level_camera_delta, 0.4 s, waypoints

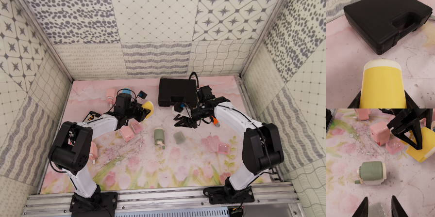R 68 746 411, -80 60 -4, -3 2 100, 30. L -92 803 521, 55 60 58, 75 -4 -66, 47. Camera 906, 0 84 55, 100 0 0

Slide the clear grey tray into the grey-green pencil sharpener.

R500499501500500500499 L478509577509449499482
